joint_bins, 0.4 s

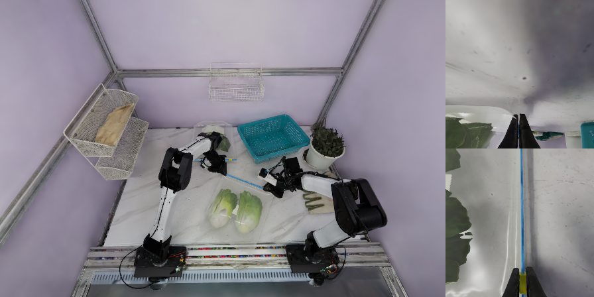R joints 11 87 38 -16 -29 -47, 284 -160 38, 26 55 -79, 90 -43 0, 6. L joints -24 136 109 -64 29 -90, 380 42 27, -21 -44 -87, 91 -42 -1, 1. Camera -162 52 874, 65 0 -76, -1 -100 -1

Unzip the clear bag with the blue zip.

158 155 155 141 142 157 0 128 128 128 128 128 128 0
